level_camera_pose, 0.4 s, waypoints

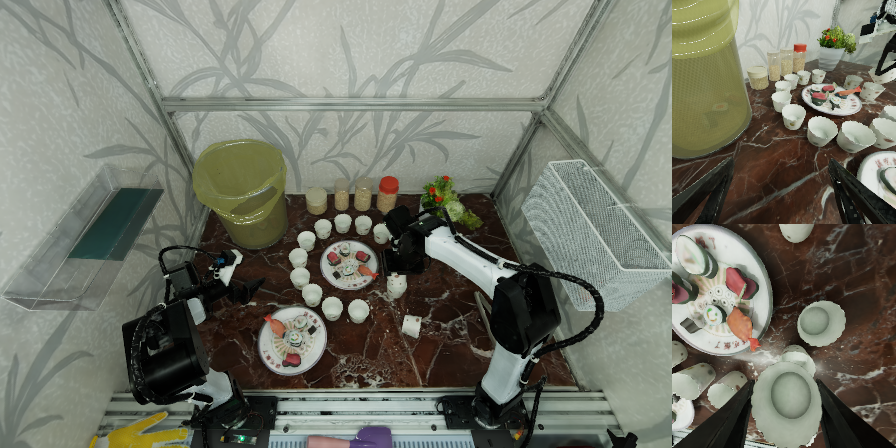R 170 772 454, -10 98 17, 99 8 11, 61. L -249 767 453, 65 31 69, 73 0 -68, 93. Camera 875, 0 77 63, 100 0 0
R543693364490598517599508511061 L438692363565531569573500432093

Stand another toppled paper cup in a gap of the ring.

R545687391479579558598515515059 L438692363565531569573500432094
